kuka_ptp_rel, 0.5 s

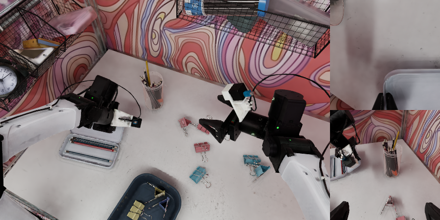R joints 18 120 95 -8 -55 -27, 476 -8 215, 22 92 -32, 97 -24 -2, 94. L joints -2 102 64 -28 -6 80, 402 306 65, 41 8 -91, -89 -16 -42, 2. Camera 135 -10 722, 48 21 -85, 40 -92 0

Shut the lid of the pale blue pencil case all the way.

L: PTP_REL {A1 -2.54, A2 -12.10, A3 -19.73, A4 24.57, A5 -4.85, A6 1.12}
L: GRIP(0.0)
